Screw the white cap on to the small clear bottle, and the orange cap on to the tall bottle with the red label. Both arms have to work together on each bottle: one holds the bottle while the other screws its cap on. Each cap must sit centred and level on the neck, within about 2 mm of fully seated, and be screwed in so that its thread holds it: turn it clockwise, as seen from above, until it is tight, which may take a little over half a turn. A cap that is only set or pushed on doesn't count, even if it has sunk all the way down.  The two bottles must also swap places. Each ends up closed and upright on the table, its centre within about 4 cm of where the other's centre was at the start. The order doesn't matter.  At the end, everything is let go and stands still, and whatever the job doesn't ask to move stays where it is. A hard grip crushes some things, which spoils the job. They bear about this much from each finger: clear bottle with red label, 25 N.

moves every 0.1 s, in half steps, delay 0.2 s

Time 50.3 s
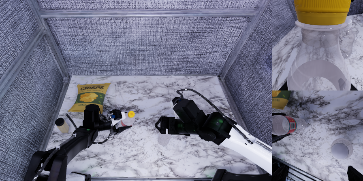C550 R534669330453576545589540524092 L490683350591528531524526406064

R524556496540458485500 L494498467483510485500
R522558496542458485500 L494496467483510485500
R520564499542458485500 L494494468483512485500
R518566501542458485500 L494494467483512485500
R500570514538462485500 L494494467483512485500
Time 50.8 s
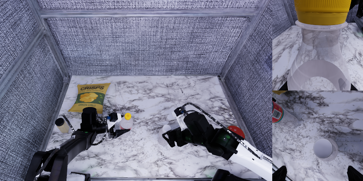C550 R542681329451571551584521551092 L489684345594522524521514403064

R486570523532466488500 L494498468483510487500
R474558525527470493500 L496498474486510488500
R468544526520478500500 L497502480490508492500
R463532523513484504500 L497508484493506495500
R463526521507488507500 L500516488491504497500
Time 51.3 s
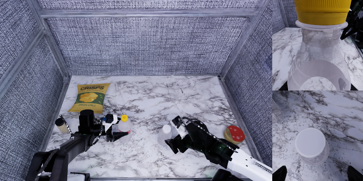C550 R544694333451568555576502565092 L487684341597516517517505402064

R466522516505490507500 L500516490491504497500
R473524511503492508500 L499514492493502497500
R478526504501492506500 L499512492
R482526501499492506500 L499510494
R482526501499492504500 L499510496
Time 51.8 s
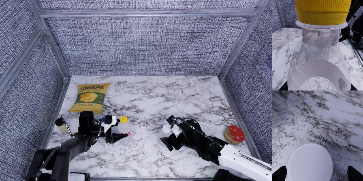C550 R540697338450565557575499567092 L487686339598515515515502401064

R484528501499492504500 L499510496496502499500
R485528497497492505500 L499510496494502499500
R489524494497492505500 L499508496
R492520489497492505500 L499506496
R494518489497494505500 L499506496
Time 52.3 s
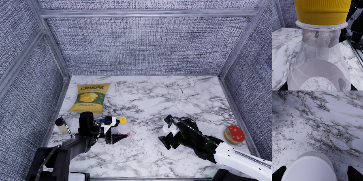C550 R538699340449564557574499567092 L487687339598514514514501401064

R496520487496494503500 L499506496
R496522487494494503500 L499506496
R496518487494494503500 L499506496
R495510493496494503500 L500504498
R495502497
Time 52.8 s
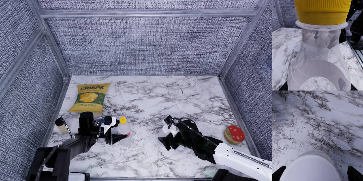C550 R538701339448565556573500568092 L487687339598514514514500401064

hold
hold
hold
hold
R502502500500502500494 L500502500500500500529
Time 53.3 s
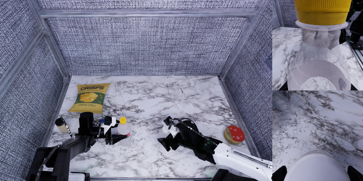C550 R537701338446564554572502569092 L487687339598514514514499401064

R502502500500502500494 L500502500500500500529
R502502500500502500488 L500500500500500500518
R502500502500502500488
R500498502500502500488
R500498500500500500488
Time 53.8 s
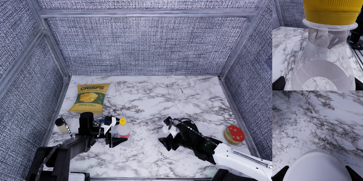C550 R537701338446564554572502570076 L487687339598514514514498401092

R500498500500500500488
R500498500500500500488
R500498500500500500491
R500500500500500500492
R500498500500500500494
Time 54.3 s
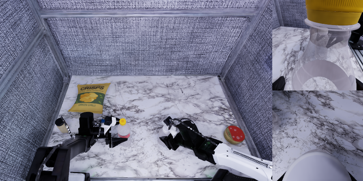C550 R537701338446564554572502570065 L487687339598514514514498401092

R500498500500500500504
R491480508 L496498499502496500500
R484462515 L491498497
R463450533 L485496497502492500500
R447448548500500500500 L484492499502492500500
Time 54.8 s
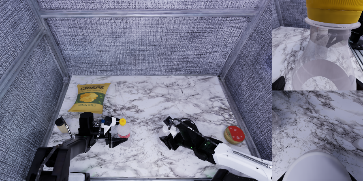C550 R537700338446565554572502570065 L486688338598514514515498401092

R453464543 L487494496500494500500
R448476542 L487496496498494500500
R443480545498498498500 L487498494496494501500
R430478555 L484500493498492500500
R448480540 L488500492
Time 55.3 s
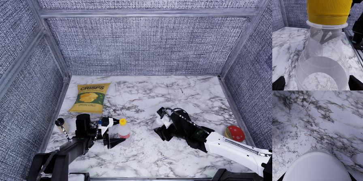C550 R527694348447566553572502570065 L483687338597514520520500402092

R448482538 L488502492498494500500
R444482540 L487500494498494500500
R428482555500498500500 L484498493498492500500
R446486540 L489498494
R448488538 L488500492498496500500
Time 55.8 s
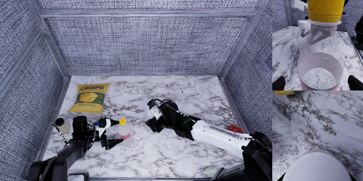C550 R515691359446566552571502570065 L480686337596514525525500403092

R444490538 L486502490498494500500
R428490553 L484500489498494500500
R446494538 L490500490
R450498537500498498500 L492500489498496498500
R446498540 L490502490
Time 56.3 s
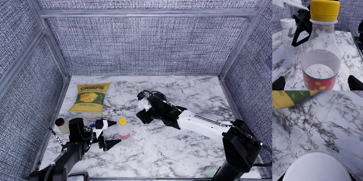C550 R505690368446566552570502571065 L477686336595514529529501404092

R430496553 L486498488498494498500
R426502554 L486496490498494498500
R428508551500498498500 L486498488498494498500
R431508549 L488500488496494499500
R433514548500498498500 L487502486496494499500
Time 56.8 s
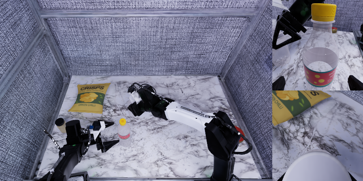C550 R493689378445565552570502572065 L474685335593514534534501406092

R435516546 L487500486496494499500
R438518541500496498500 L489502486
R457518524 L494502489
R466526514 L496502489496500499500
R471528509 L494498491500498498500
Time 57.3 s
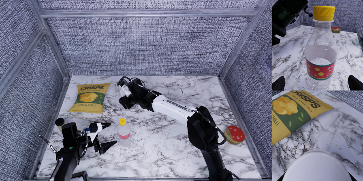C550 R481691389444564552570502572065 L471686333591515538539500408092

R468528512 L495494493
R471530509 L495494495
R475528506 L499498494
R476522504 L499498494498500498500
R476516504500496500500 L499496494
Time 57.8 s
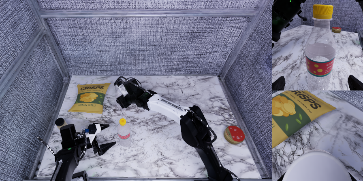C550 R477696392445565552570502572065 L470685332591514540540500408092

R476516504 L497494496
R476516504 L497494496
R480518501 L498494498500500498500
R484516499 L498490500
R487512496 L500490500
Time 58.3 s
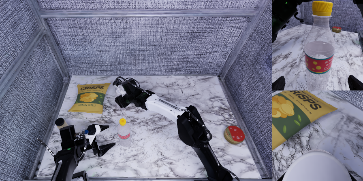C550 R476697394444565552569502572065 L469686332590515540541499409092

R487508496 L500490500
R487506496 L500490500
R487506496 L500492500
R489506496 L500492502
R493508495 L500492502
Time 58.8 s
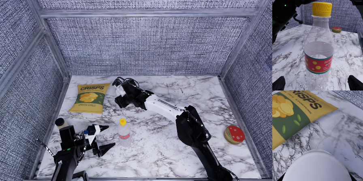C550 R474698394444565552569502572065 L469686331590514540541499409092

R498506498 L500494502
L500496502
hold
hold
hold
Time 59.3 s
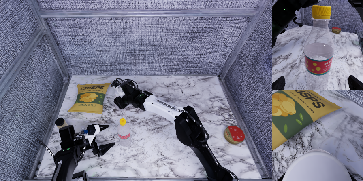C550 R474699393444565551568501573065 L469685332590514540541499409092

hold
R500498502502500502529
R500498502502500502529
R500498502502500502518
hold
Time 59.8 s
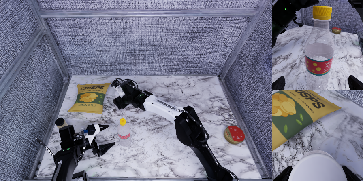C550 R474699393444565551568501573092 L469685332590514540541499409092

R514488487
R528476475
R547448457
R554396450505502505500
R535380467510500510500
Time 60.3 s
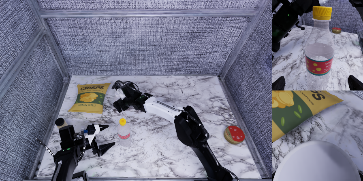C550 R479704389447570548568501573092 L469685332590514541541499409092

R516398485510500512500
R505444493505500507500
R507486493
R507492493
R507492493
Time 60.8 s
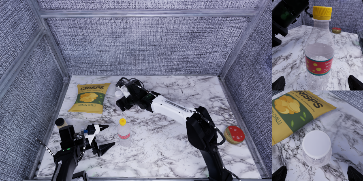C550 R481691387444564552568501573092 L469685332590514541541499409092

R507492493
R505490495
R504486497
R502482498
R500482500
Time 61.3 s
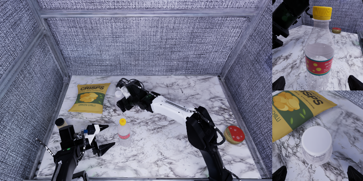C550 R482692386445566551568501573092 L469685332590514541541499409092

R500486500
R500496500
hold
R500504500
hold
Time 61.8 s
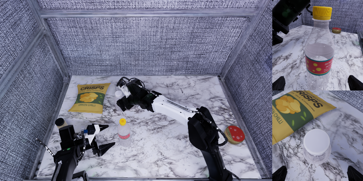C550 R482689386444565552568501573092 L469685332590514541541499409092

R498504500
hold
hold
hold
hold
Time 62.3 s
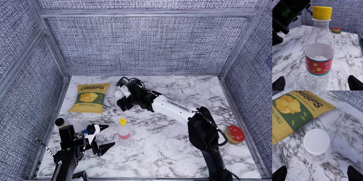C550 R482689386444565552568501573092 L469685332590514541541499409092

hold
hold
hold
hold
hold
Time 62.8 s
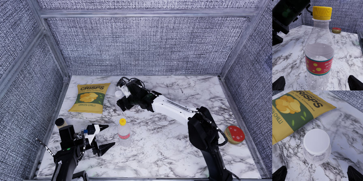C550 R482689386444565552568501573092 L469685332590514541541499409092

done
